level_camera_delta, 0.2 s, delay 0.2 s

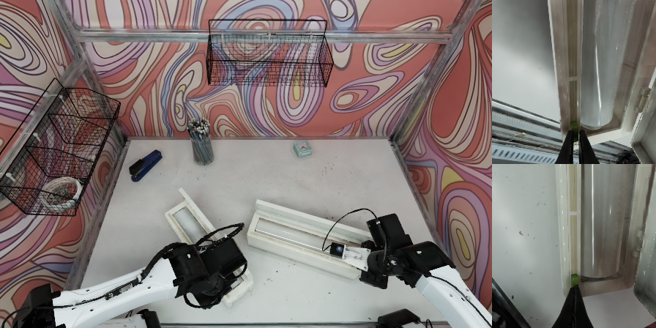R 309 781 284, -12 95 29, 32 -24 92, 0. L -64 784 226, 18 97 14, 76 -23 61, 6. Camera 880, 0 77 64, 100 0 0

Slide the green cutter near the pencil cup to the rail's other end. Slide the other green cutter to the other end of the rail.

R484500507500500500500 L492500508500500501496
